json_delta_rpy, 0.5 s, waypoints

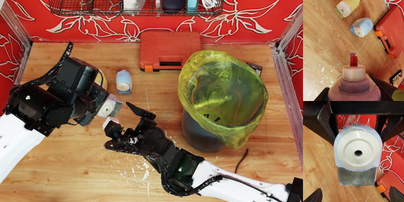R 275 78 233, 72 66 -22, 66 -54 52, 82. L 315 144 259, 52 -13 -84, 66 -56 50, 54. Camera 12 -24 838, 46 3 -89, 2 -100 -2

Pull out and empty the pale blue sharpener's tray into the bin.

{"right": {"position": {"x": 15.4, "y": 14.9, "z": -1.3}, "rotation": {"roll": 1.8, "pitch": 0.3, "yaw": -0.1}, "grip": 0.90}, "left": {"position": {"x": 0.1, "y": 0.2, "z": 0.0}, "rotation": {"roll": 0.1, "pitch": 0.0, "yaw": 0.1}, "grip": 0.15}}
